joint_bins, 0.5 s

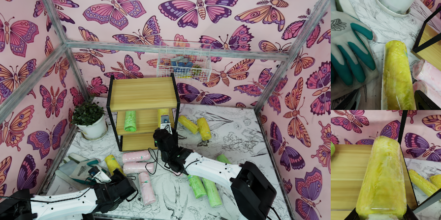R joints 53 102 68 9 41 15, 386 24 206, 93 15 -33, 17 -98 3, 43. L joints -54 61 16 -27 -54 -97, 200 258 55, 75 34 -57, 61 -70 38, 73. Camera -102 2 882, 67 3 -75, 7 -100 3

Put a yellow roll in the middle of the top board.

122 140 137 131 122 127 194 142 160 118 186 135 150 206
